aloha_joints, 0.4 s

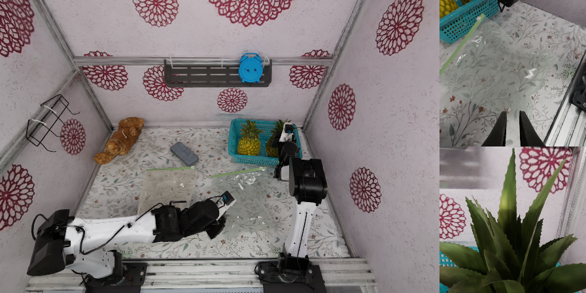R joints -7 125 61 69 -1 0, 570 -372 172, 99 -11 11, -11 -99 0, 39. L joints -74 84 59 -18 -14 -14, 150 -82 174, 43 -62 -66, -82 -57 0, 15. Camera -133 -62 883, 64 -1 -76, -1 -100 0
[-1.284, 1.468, 1.034, -0.323, -0.240, -0.239, 0.17, -0.128, 2.183, 1.069, 1.197, -0.018, -0.002, 0.43]

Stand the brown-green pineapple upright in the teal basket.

[-1.284, 1.468, 1.034, -0.323, -0.240, -0.239, 0.17, -0.128, 2.161, 1.069, 1.152, -0.017, 0.004, 0.82]
